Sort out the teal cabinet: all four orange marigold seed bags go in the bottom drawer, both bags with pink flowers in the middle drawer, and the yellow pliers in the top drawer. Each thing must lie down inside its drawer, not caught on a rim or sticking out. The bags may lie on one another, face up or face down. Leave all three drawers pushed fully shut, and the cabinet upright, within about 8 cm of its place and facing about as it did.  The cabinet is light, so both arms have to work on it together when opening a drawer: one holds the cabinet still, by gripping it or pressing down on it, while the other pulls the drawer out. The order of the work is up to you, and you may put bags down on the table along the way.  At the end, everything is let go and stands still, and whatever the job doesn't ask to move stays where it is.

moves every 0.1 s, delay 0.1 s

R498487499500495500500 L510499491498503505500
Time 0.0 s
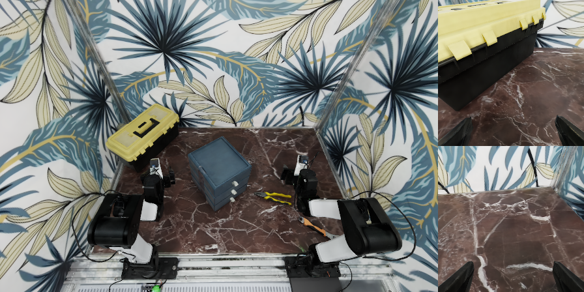C551 R593700380513538592599500486089 L434701376483531594599502517089

R495473498499491500500 L519499481495507510500
R493460497500487499500 L528497472494510515500
R492452499501485499500 L528494469494511518500
R492469499498487499500 L517498477494507515500
R488477496495485498500 L516503475493508517500
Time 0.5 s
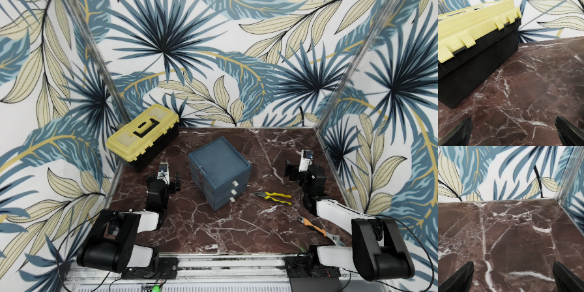C551 R592687379504534594600500495089 L444699368492533594599514504089

R486476495493482498500 L518506472491510519500
R488478495495486498500 L513507477493507516500
R485468496498483498500 L515505477494509517500
R480468495497480498500 L515508476493510519500
R484475495497483499500 L510507479494507516500
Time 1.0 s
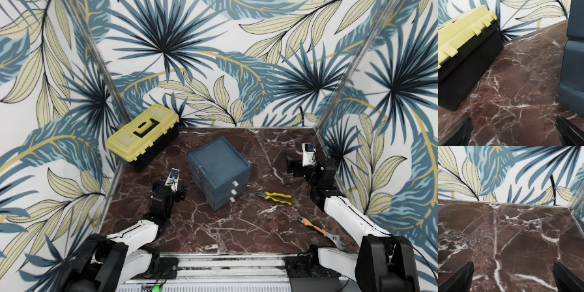C551 R588678379489538592599499512089 L453698360499537593595530489089

R478469496498481498500 L513503478495510516500
R472470494497477498500 L514506476495511518500
R477475495497481498500 L510506480495508515500
R472476496497479498500 L513506478496510516500
R468483495495476497500 L513507477496511519500
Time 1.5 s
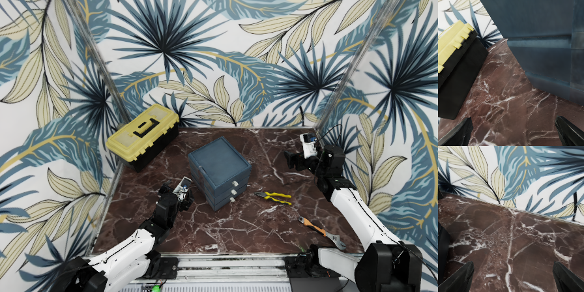C551 R581665379470539587594497533089 L462697352509540591585544472089

R460484497494473497495 L518504474497515520500
R456482497495471497495 L520502473498517521500
R449487495494469497495 L517503474499516521500
R447492494494469496500 L517502475500516522500
R447497494494469496500 L517499477502516521500
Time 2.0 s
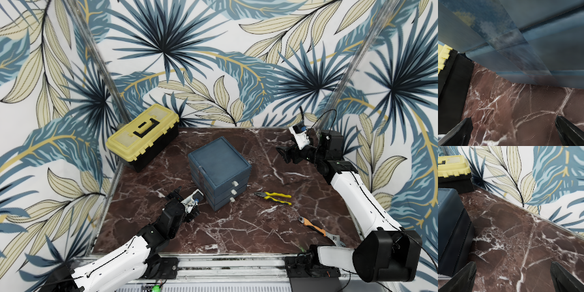C551 R568658382448545573580495560083 L472698341522545587565560453089

R447500494494470497500 L517495479504516519500
R462501492495478498500 L510492488504510514500
R462501492496479499500 L511490490505509513500
R460500493497478499500 L513489490507510512500
R462497496498479500500 L513488491507509510500
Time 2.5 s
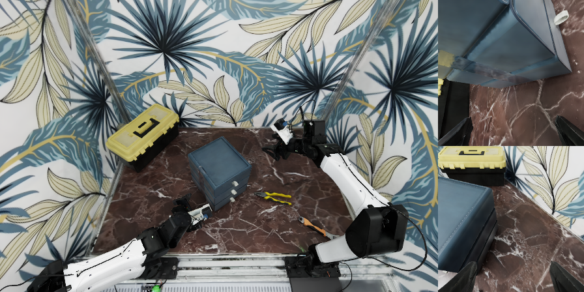C551 R552659383432551552559496581083 L479700332531548582541571443089

R459499496498478500493 L515489491507510511500
R458500494497478501493 L517490492507510512500
R461499494497480501500 L517490494507509511500
R458500493497479502500 L520490495508509512500
R457500493496478502500 L522488496509510511500
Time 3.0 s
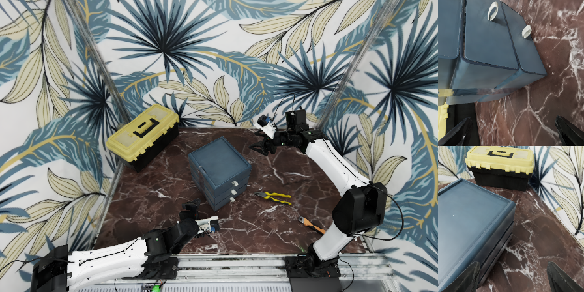C551 R536659385422552534538496592076 L485701326537550578518579441089

R463499493497480502500 L522486497508509508500
R462500492496480503500 L527485499509509509492
R461501490495479503500 L532487500510510511492
R459499492496479504495 L539489503511511513490
R459501491495480503495 L540493506511510514494
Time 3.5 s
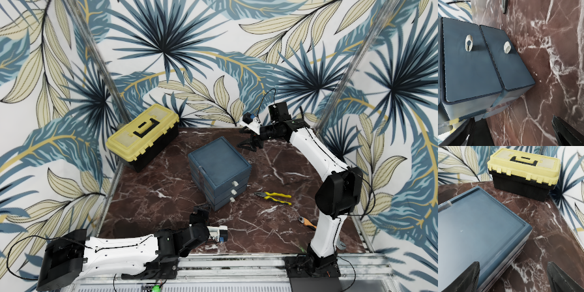C551 R521659388416551516517497598075 L494703323539553575492583445081

R465503488494482503500 L540494511512508513490
R469502488494484503500 L542492514512506511493
R481502486494488503500 L542494519512504510489
R490502486494492502500 L541497522512502511492
R496501486494494501500 L537498524511500510487
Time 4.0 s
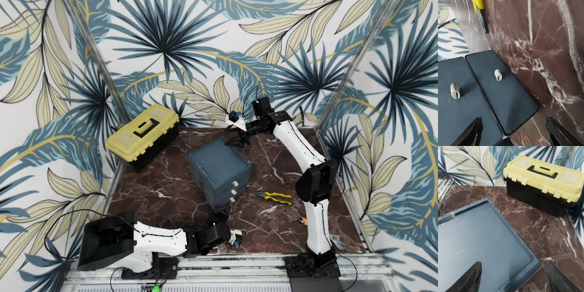C551 R509660389413550502500497600072 L508708326534556575465582455065

R497499489495495501500 L532498524511499508490
R497499490495496502500 L525497522510498506495
R497501490495496502500 L517495519508497504500
R497502492496497501500 L513495518507497503492
R498503494497498501500 L512495516506497502492
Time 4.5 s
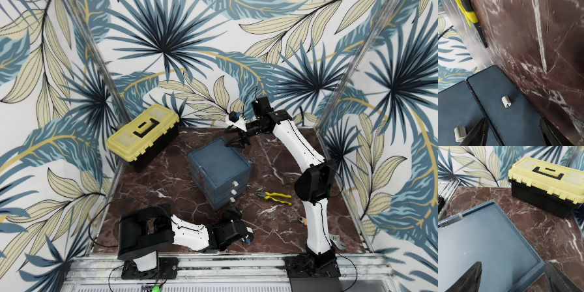C551 R509659387413549498497500600072 L518712331529554579454580462052

R498503497 L511496515505497502500
R499501499 L509497514505497502500
L508496513505497502500
L508497513505496502500
L508497513504496502500
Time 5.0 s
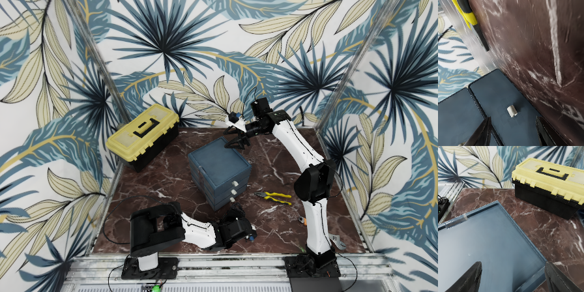C551 R509660386412548495496502600072 L522713334526552581451579465047

L507497512504497501500
L504496510503497501500
L501496508503497501500
L502495507503497500500
L501495507503497500500
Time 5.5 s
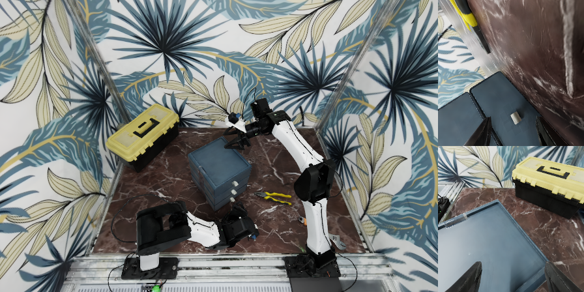C551 R509660386413548495496502600072 L524713336524552582450579465047

L501496507502498500500
L501497506
L500498504
hold
hold
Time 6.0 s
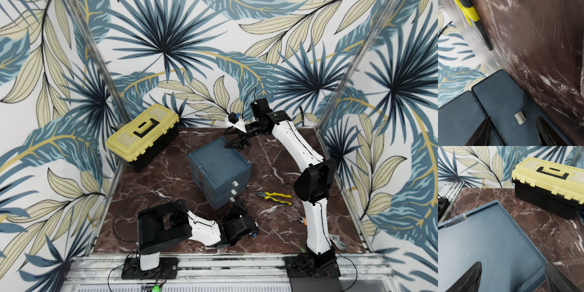C551 R508660386412548495496502600072 L524713338523550583450580466047

hold
hold
R500508498 L496503507
R501516496 L492506513
R501513496 L491508513
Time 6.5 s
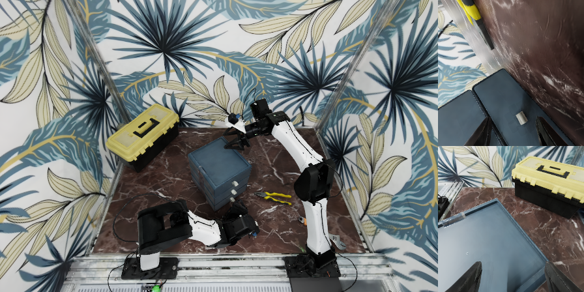C551 R508664386413549494496504600072 L523712339522549584451580466047

R501501497504500501500 L491511509499502501494
R501499497504500500500 L494512504498504501494
R501503497 L495511503498504501500
R501505497 L495510503498504500500
R501508497 L496509502498504500500
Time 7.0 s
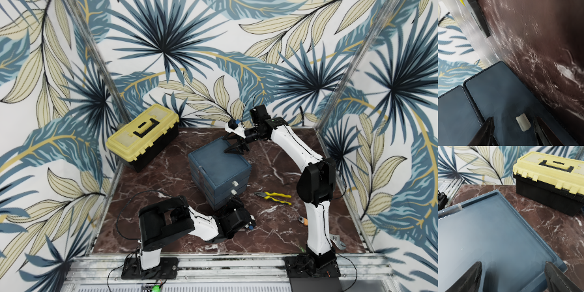C551 R508667385412548495495502600072 L521713344521548585452581466041

R502510496 L496509501498503501500
R502512496498501498500 L496509501498503501500
R502515497497501497500 L495509501498503501500
R502514497496501496500 L494508500498502501500
R503514497496502495500 L494508499498502501500
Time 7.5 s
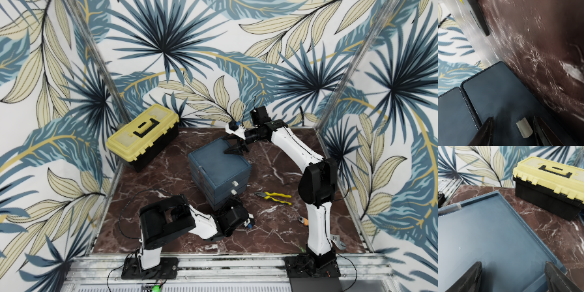C551 R508668385411545496494497600072 L520714346523548585452581467041

R503513497496502495500 L493508499498501502460
R503514497495502495500 L493507499498501502460
R504514497495502495500 L494503500499500500482
R504513497495502495500 L496500501500499499487
R504513497495502495500 L496499501500499499487
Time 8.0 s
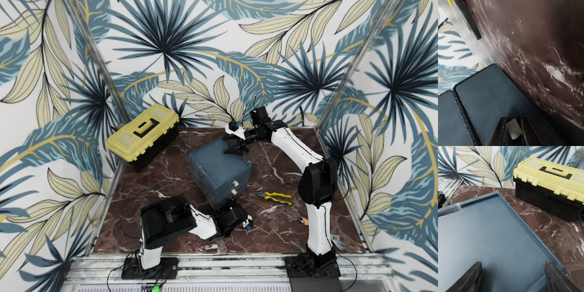C551 R508668385410544496493497600072 L520716346524550583449580467014

R504513497495502495500 L496499501500499500487
R504512497495502495500 L496499501
R503512497495502495500 L496499501
R503511497495502496500 L496499501
R503511497495501496500 L497499501
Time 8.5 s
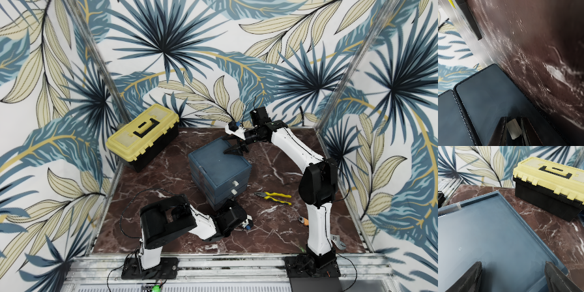C551 R508668385411545496494496600072 L520716346525549583450580467014

R503511498495501497500 L497499501
R503511498495501497500 L497500501
R503511498495501497500 L497500501
R503511498495501497500 L497499501
R503511498495501497500 L497500501
R503511498495501497500 L497500501
R503511498495501497500 L497500501
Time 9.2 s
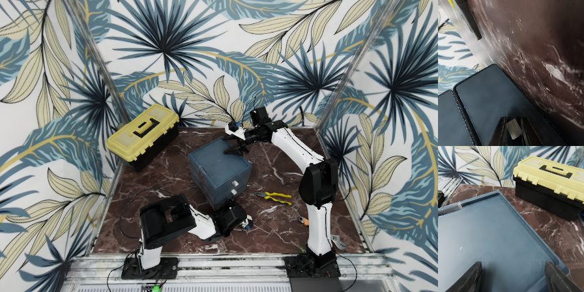C551 R508668385411545496494496600072 L519716346525550583450580467014

R503511498495501497500 L498499501
R503511498495501497500 L498500501
R503510498495501497500 L498500501
R503513499495501497500 L506500489
R503515498495501497500 L515500477
R503515498495501497500 L522499465
R502515499495501497500 L528499458
R502515500495501497500 L522500468
R502515500495501497500 L523500471
